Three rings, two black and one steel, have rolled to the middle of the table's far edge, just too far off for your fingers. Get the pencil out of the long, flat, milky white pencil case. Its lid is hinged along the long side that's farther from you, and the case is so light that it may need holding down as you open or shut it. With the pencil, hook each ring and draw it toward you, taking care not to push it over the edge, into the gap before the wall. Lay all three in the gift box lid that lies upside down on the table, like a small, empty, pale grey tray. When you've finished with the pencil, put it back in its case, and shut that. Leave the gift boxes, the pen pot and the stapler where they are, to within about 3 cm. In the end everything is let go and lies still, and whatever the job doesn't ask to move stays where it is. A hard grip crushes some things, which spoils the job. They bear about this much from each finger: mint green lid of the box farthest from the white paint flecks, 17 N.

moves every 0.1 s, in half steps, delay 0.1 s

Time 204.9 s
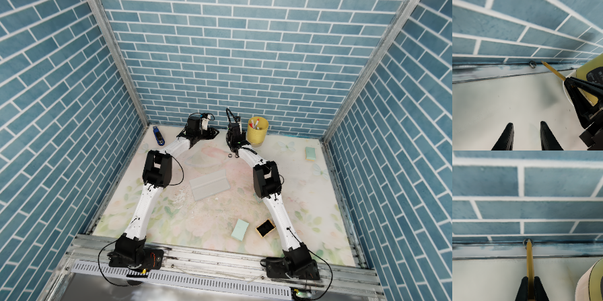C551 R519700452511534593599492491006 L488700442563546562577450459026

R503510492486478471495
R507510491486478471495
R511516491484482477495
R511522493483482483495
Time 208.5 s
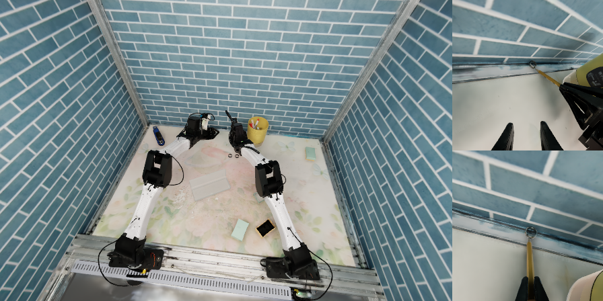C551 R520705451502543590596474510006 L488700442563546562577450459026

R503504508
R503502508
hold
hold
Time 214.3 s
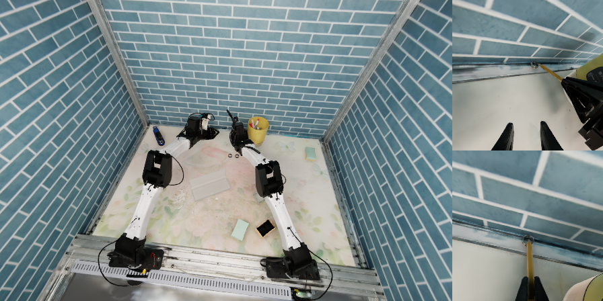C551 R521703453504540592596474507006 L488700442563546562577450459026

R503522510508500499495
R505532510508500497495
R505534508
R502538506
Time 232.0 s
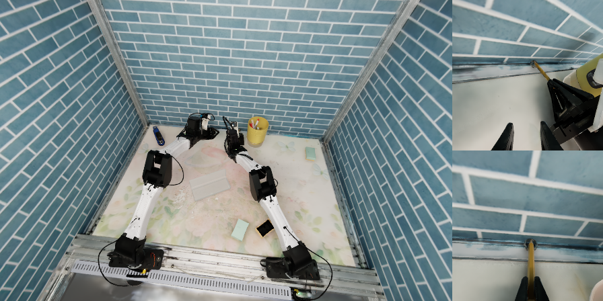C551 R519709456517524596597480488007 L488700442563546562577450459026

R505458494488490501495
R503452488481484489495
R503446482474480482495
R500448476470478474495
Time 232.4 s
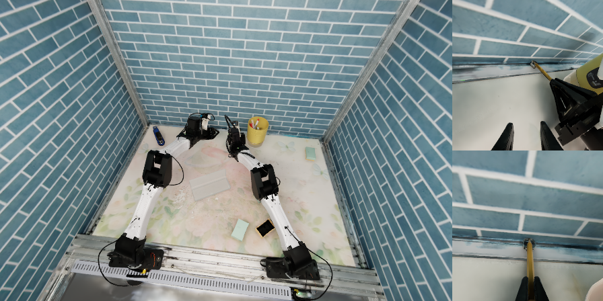C551 R521708455513529595598480493006 L488700442563546562577450459026

R500450474472476474495
R498452476478480478495
R500460480485484485495
R503468482489488491495
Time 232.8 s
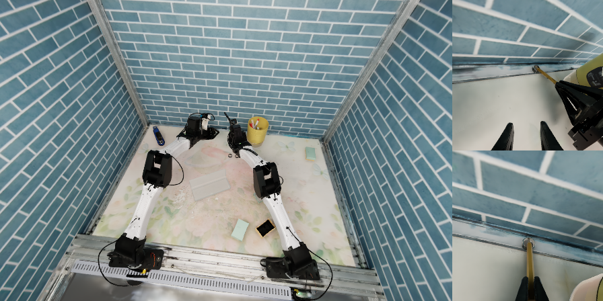C551 R521707453507540592595470505006 L488700442563546562577450459026

R503472482491492493495
R501478484492494495495
R501482486492496495495
R501482486492498495495
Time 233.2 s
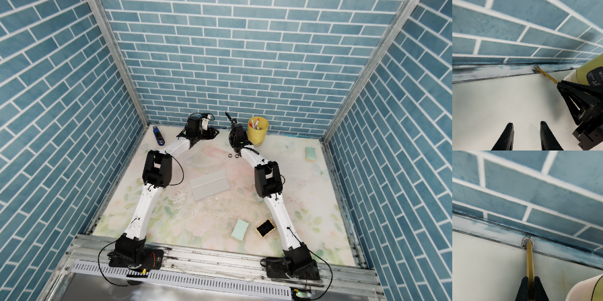C551 R521706453504541591595470509006 L488700442563546562577450459026

R501482486494498495495
R499480486494498495495
R501480486494498495495
R501482486494498495495
R501482486494498495495
R501480488494498495495
R501482492496498496495
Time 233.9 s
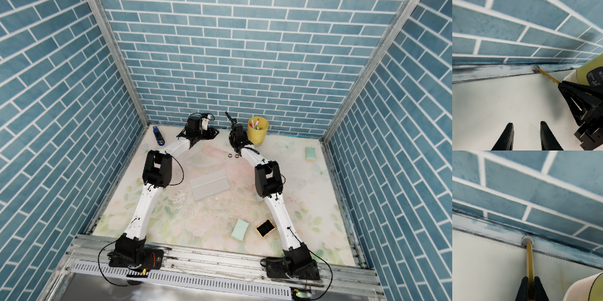C551 R521706452504542591594469510006 L488700442563546562577450459026

R502488496
R500492498
R498494500
R500496502
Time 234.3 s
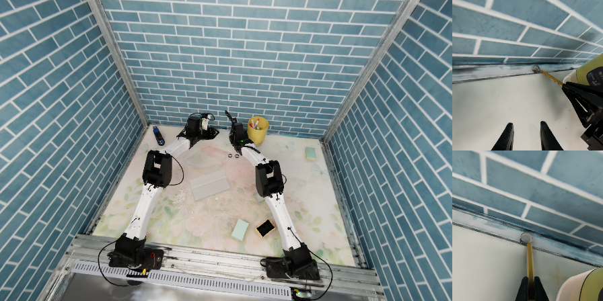C551 R522705451505545589594467512006 L488700442563546562577450459026

R500496504
R498496502
R498496502
R500496502
R500496504
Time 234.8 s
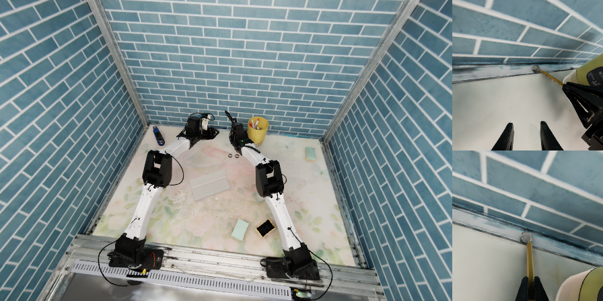C551 R522705451504545589594467512006 L488700442563546562577450459026

R498496502
R498496502
R498496502
R499500508
R497506512
R493510517
R492516521508500501495
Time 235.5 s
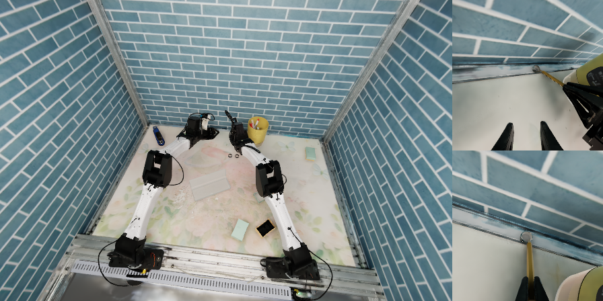C551 R522704451504546589594467512006 L488700442563546562577450459026

R492518523512500501495
R496516522516500501495
R496518526520500500495
R496518528522500500495
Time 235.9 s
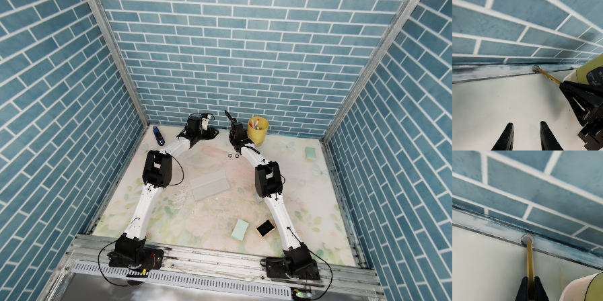C551 R521705452504545589594467512006 L488700442563546562577450459026

R498518528524500500495
R500514526524502500495
R500510524522502500495
R500510522520502500495
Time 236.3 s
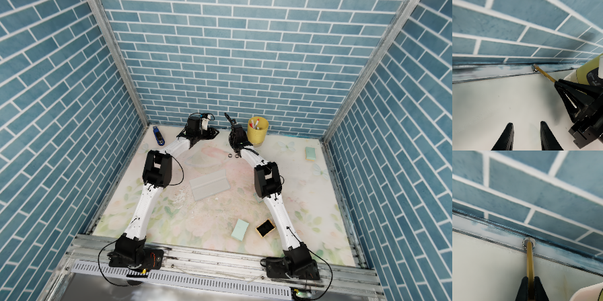C551 R521707454503539592593466511006 L488700442563546562577450459026

R501506518516502501495
R501502514514502501495
R501498512512502501495
R501494512512502503495
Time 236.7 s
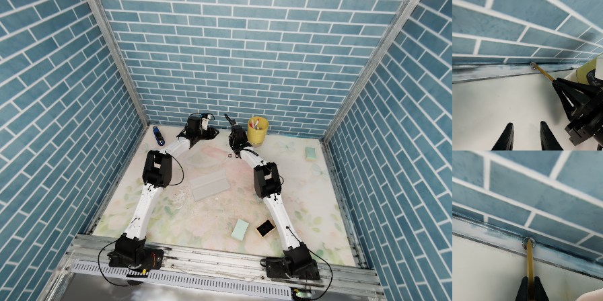C551 R520708455503536593593465510006 L488700442563546562577450459026

R501488512512504503495
R499484512512502503495
R501482512512502501495
R501478512512504501495
R501478512512502503495
R501480512512504503495
R503478512512504503495
R501478512512502503495
R501480512512504503495
R501478512512502503495
R499480512512502503495
R501480512512502503495
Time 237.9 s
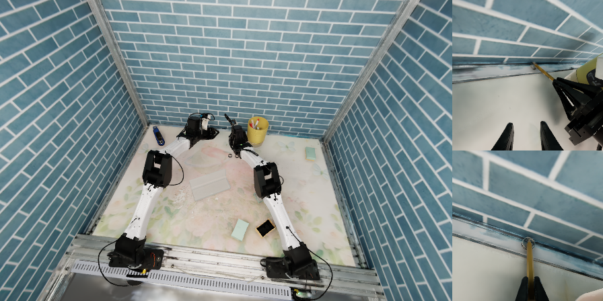C551 R521707455504535594593465510006 L488700442563546562577450459026

R499484508508502501495
R500488506
R500490504
R500496502
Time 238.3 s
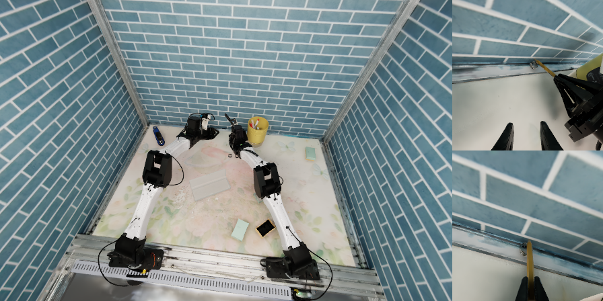C551 R521706456504532595593465507006 L488700442563546562577450459026

hold
hold
hold
hold
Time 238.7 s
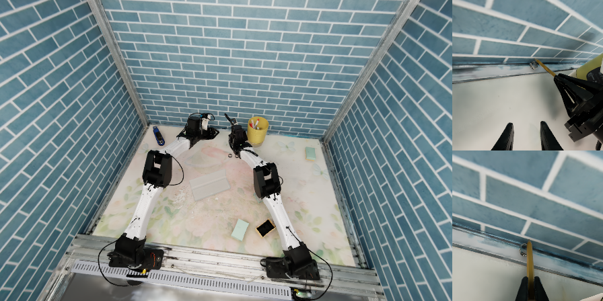C551 R521705456505531595593465507006 L488700442563546562577450459026

R498484498
R498472496
R500460494498500500495
R499448492
R501442488492500501495
R501434484490502503495
R503434482488502503495
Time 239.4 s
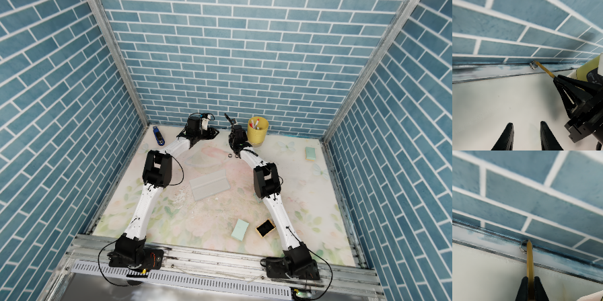C551 R521706456505534594593464508006 L488700442563546562577450459026

R502440478488502505495
R502456476488502505495
R502468474488502505495
R502476478488500505495
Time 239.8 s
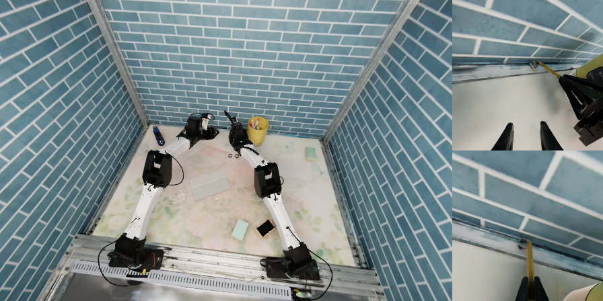C551 R521704455506538592593465509006 L488700442563546562577450459026

R500488478488500505495
R500490480490500505495
R500492480490500505495
R501484482492500505495
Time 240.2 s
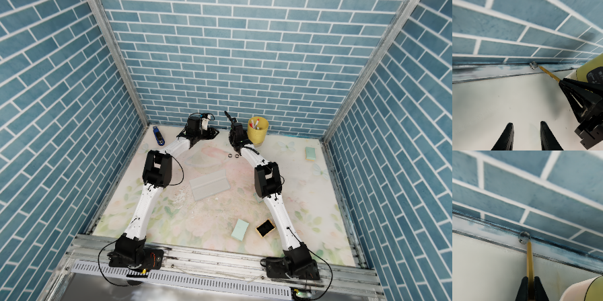C551 R522705453506541591593465510006 L488700442563546562577450459026

R501488484492500505495
R499494484490500505495
R499494484490498505495
R499496486490498503495
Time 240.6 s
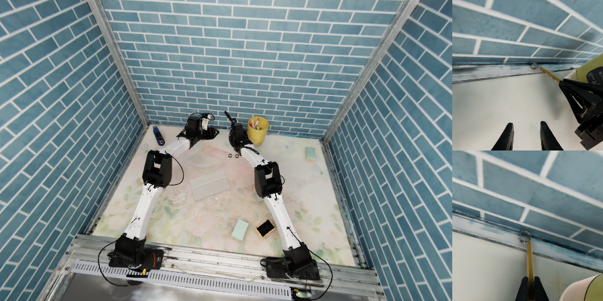C551 R522705453506542591593466509006 L488700442563546562577450459026

R499496486490498503495
R499496486492498503495
R499496486492498503495
R499498484490498503495
R499498484490498503495
R497496484492498503495
R499498486492498503495
R499498488492500501495
R500498494
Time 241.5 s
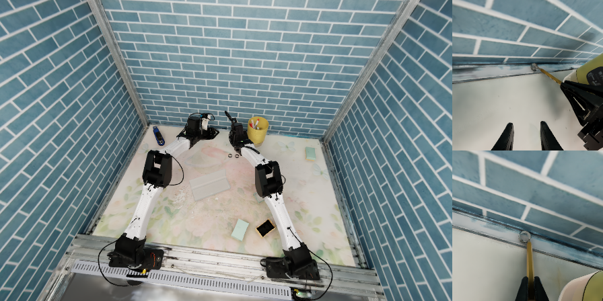C551 R521705452505544590594467511006 L488700442563546562577450459026

R500500496
hold
hold
hold
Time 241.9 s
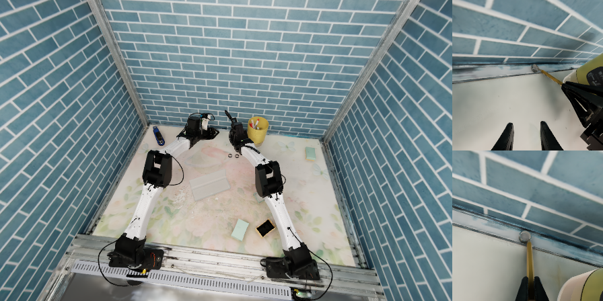C551 R521705451505545589594468511006 L488700442563546562577450459026

hold
hold
hold
hold
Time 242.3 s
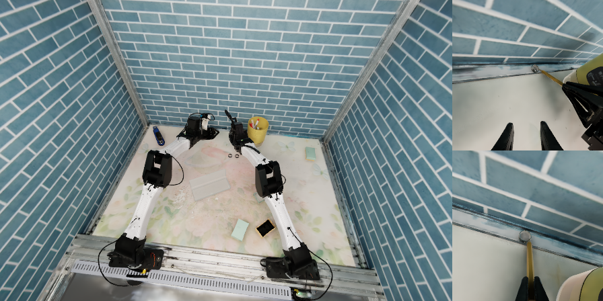C551 R522705451505546589594468511006 L488700442563546562577450459026

R496504504502498500495
R491504507502496500495
R491508513504498506495
R489514517507498511495
R490526521509498509495
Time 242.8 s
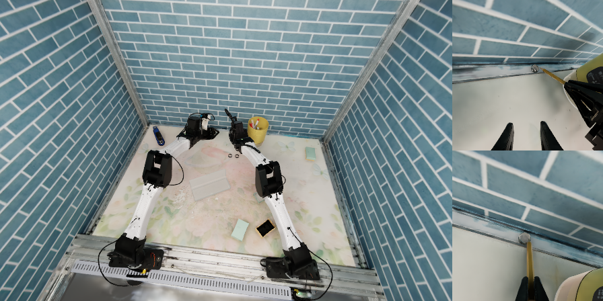C551 R521702451504545589594468512006 L488700442563546562577450459026

R492540521511496507495
R492538523514496505495
R492528527518498503495
R492522523518498503495
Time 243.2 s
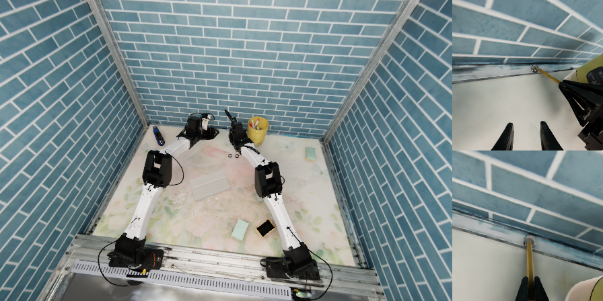C551 R520704453502544590595471512006 L488700442563546562577450459026

R494526521516498501495
R496522520518498501495
R498518520518498499495
R497524518516498499495
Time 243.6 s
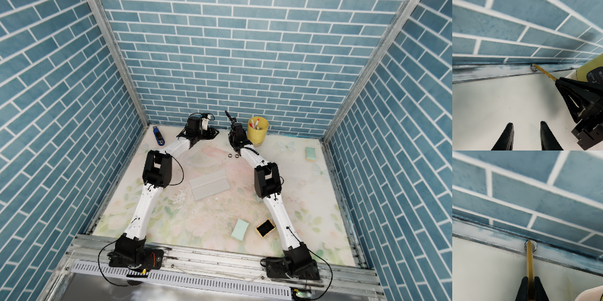C551 R519705454501539592595472511006 L488700442563546562577450459026

R499530514512498497495
R501532510508498497495
R501528508508500497495
R501524508508500497495
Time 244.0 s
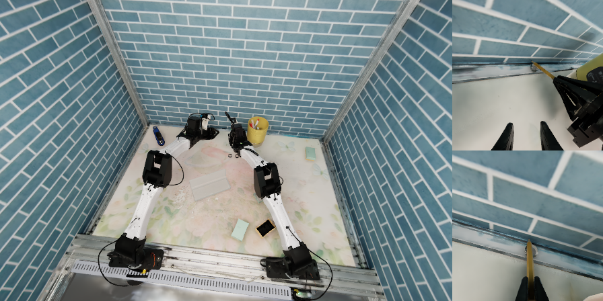C551 R519705455501536593595472510006 L488700442563546562577450459026

R501526508506500498495
R502526506
R502518504
R502506502
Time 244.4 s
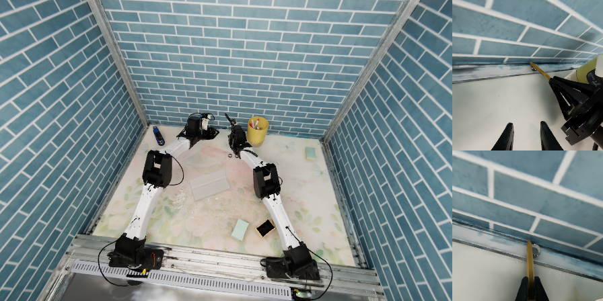C551 R519707456500534594595471510006 L488700442563546562577450459026

R502504500
hold
hold
R502496500
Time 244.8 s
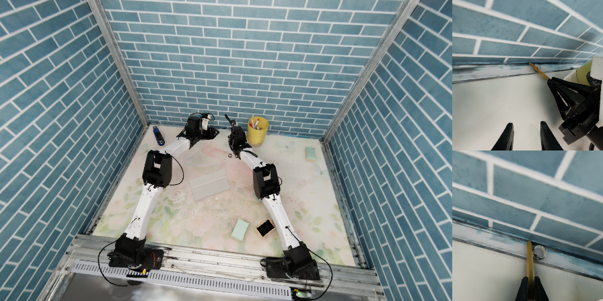C551 R519709456501534594595470510006 L488700442563546562577450459026

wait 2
R500496500
hold
R500496500
R500496500
R492478495502502500495 L497494492514506503500
R483460491504504500495 L495488482529512506500
R475432484504502502495 L496480476537518507500
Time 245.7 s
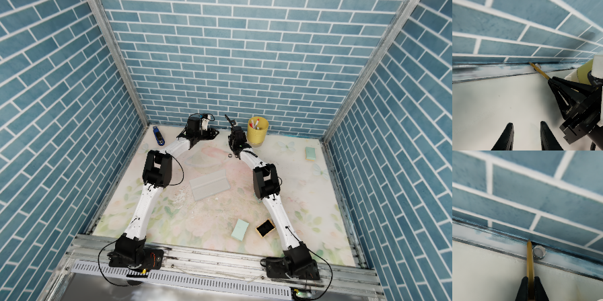C551 R519709456501533594595470509006 L488703441563547562577451458026

R476406478500502506495 L501442482549522506500
R470390474501500508495 L504406496554520502500
R464380457499494512495 L500390498556520501500
R465380439497488514495 L498396498554518502500
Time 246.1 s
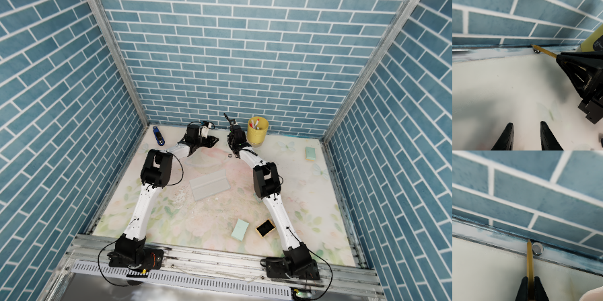C551 R518705454503536593595470509006 L487708437567543561574460446026

R466388429495484514495 L494412495550518502500
R462384429495480518495 L495426488550518504500
R458390429495478518495 L497434484551520506500
R459408439495478516495 L499436486545518504500
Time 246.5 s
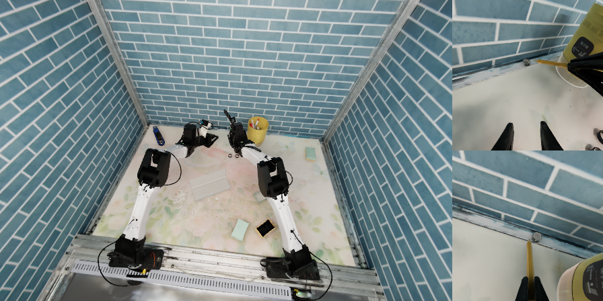C551 R517695443497542591595473516006 L487703436571533562570473434026

R459422437491476517495 L501428486550520504500
R458432433487474517495 L501424484555522506500
R462440425481470518495 L502426480561524507500
R462436425481470518495 L504430478563526507500
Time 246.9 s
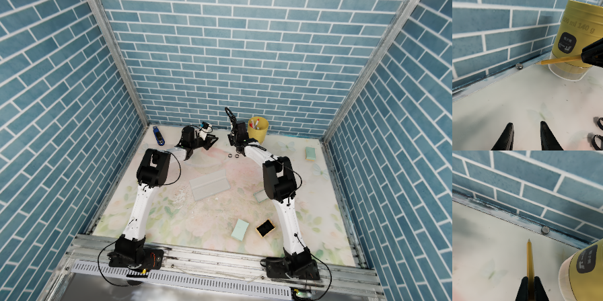C551 R515689434486548587594479526006 L487702433576524560564488424026

R464430425482468520495 L508432475563526507500
R468434424482470520495 L510438473563526507500
R469440420479468518495 L512448473561526509500
R472446422479470516495 L512458473557526509500
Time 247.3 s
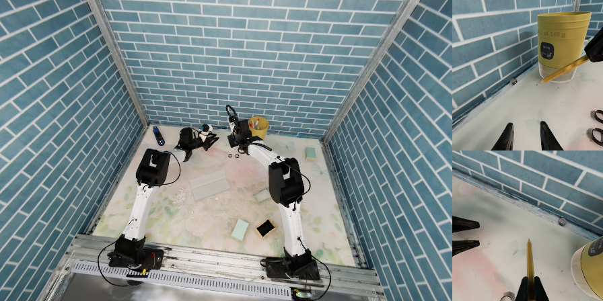C551 R511683424472555579591488540006 L488697431582512555554511417026

R479454439483476513495 L508470479545520506500
R486460457489484511495 L508482479543518509500
R492468473495490506495 L508490479545520508500
R494468480498492504495 L512498477549522510500
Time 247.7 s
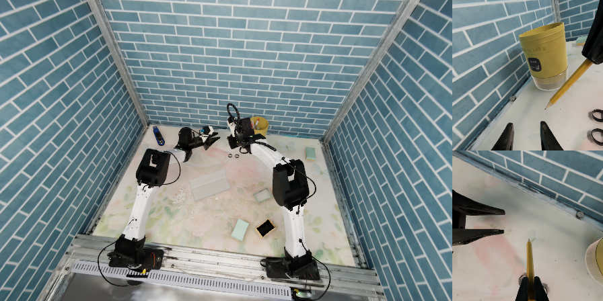C551 R508681418463559571587496549006 L490692429588503548545532416026

R495464484500494504495 L514504477549524510500
R495462486502494504495 L512508477547522510500
R495462488502496504495 L512508479543520511500
R495462490504496504495 L511506481539518509500
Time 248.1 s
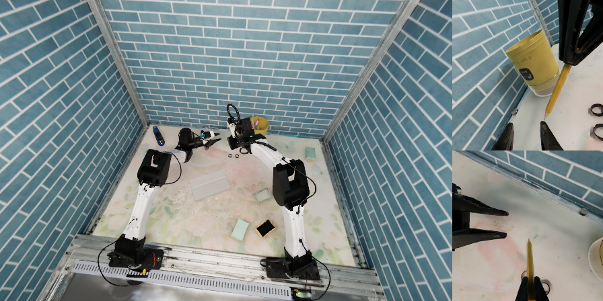C551 R508681416462561570587498550006 L492691426592497538534552422026

R498470494504498504495 L511506483537518509500
R498482498 L511510483535518509500
L511512483533516509500
R498508500 L507516487521512506500
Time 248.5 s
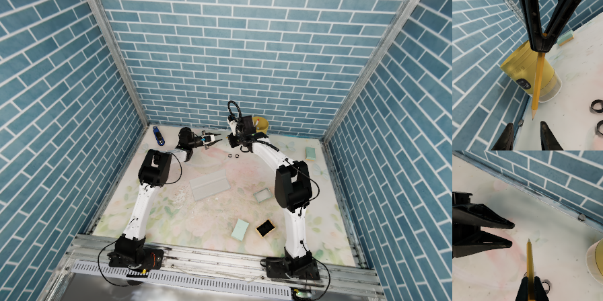C551 R508676415459558571586498551006 L493689425595495530526566430026

R500508502 L505518494510508503500
R500508502 L502520498504504502500
R500508502 L502520500
R500508502 L502518500
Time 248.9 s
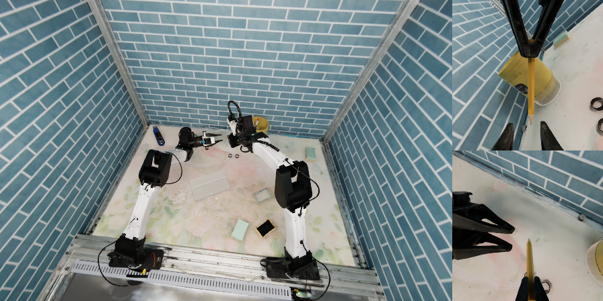C551 R508676415459558570586498551006 L494689423596494525522573435026

R500508502 L502518500
R500508502 L500516502
R500508502 L500512502
R500508502
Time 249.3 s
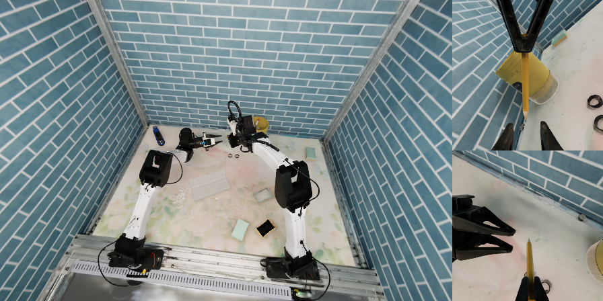C551 R508676415459558570586498551006 L494691423597494525521573435026

R500508502
R500508502
R500508502
R500508502
R500506502 L518496503
R500506502 L532492503
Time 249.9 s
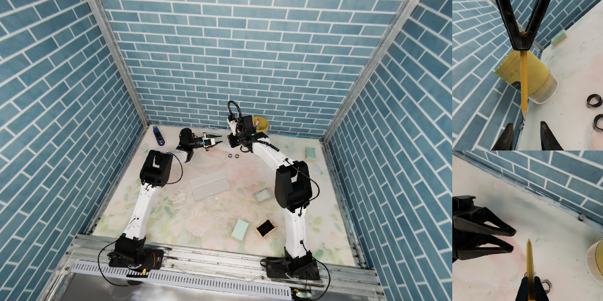C551 R508676415459558570586498551006 L494691423597494525521573435026

R500506502 L529494506
R500506500 L536502503
L536510503494498502500
L533512507492498503500
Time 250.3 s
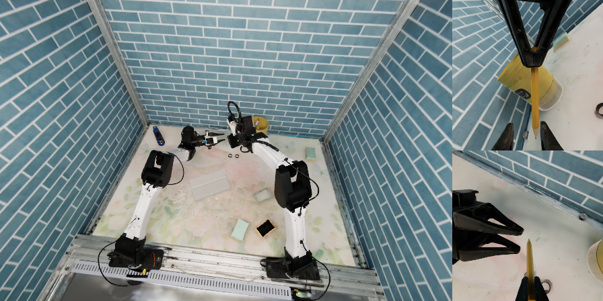C551 R508677415459559570586498551006 L498688424597493523521575437026

L523514506492496503500
L519512507494496502500
L517512507494496502500
L521510508
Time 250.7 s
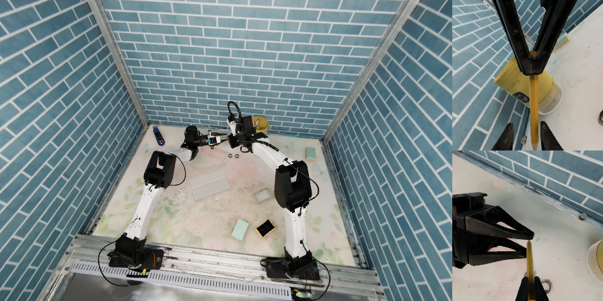C551 R508677415459559570586498551006 L501689424597494523520574436026

L519510507
L514510503
L510512501
R498496500 L506510504
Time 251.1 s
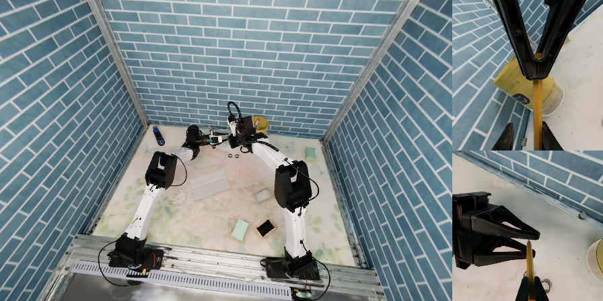C551 R508677415460559570586498551006 L503689425597494523520574436026

R498496500 L506510502
R498494500 L506510502
R498494502 L506508502
R498496500 L504508500
